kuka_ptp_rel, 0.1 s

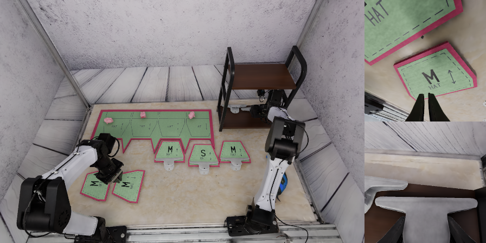R joints -21 129 96 -16 -15 -17, 557 -477 64, 69 1 -73, 2 -100 0, 50. L joints -8 85 53 -63 10 -62, 212 247 65, -11 -15 -98, 82 -58 0, 4. Camera -135 -36 892, 62 -2 -79, -7 -100 -3

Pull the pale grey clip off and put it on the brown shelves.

R: PTP_REL {A1 -0.05, A2 0.04, A3 0.14, A4 -0.11, A5 -0.06, A6 -0.04}
R: GRIP(35.3)
L: GRIP(3.5)
